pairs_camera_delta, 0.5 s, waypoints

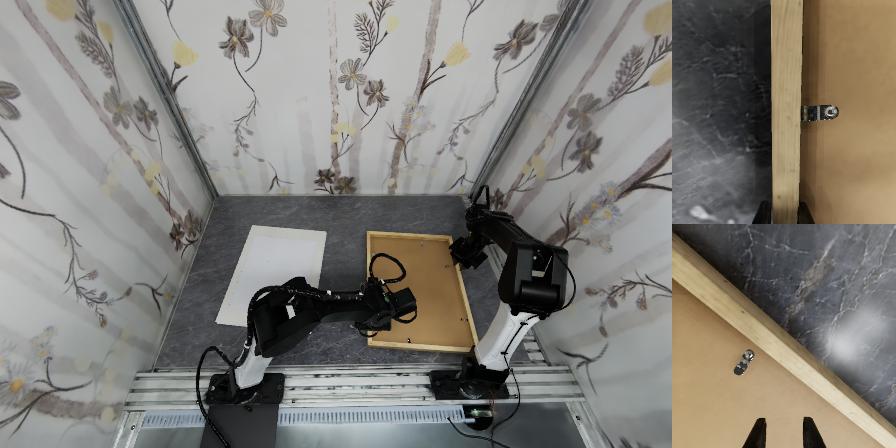R 423 142 943, -1 63 78, 63 61 -48, 17. L 106 302 857, 0 42 91, 100 6 -3, 13. Camera 880, 1 -64 -77

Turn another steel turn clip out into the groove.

R: position x=-4 y=-8 z=+38 rotation rx=-0.3 ry=+19.5 rz=+25.0 grip=-1 | L: position x=-1 y=+0 z=+0 rotation rx=-0.1 ry=+0.0 rz=+0.2 grip=-13
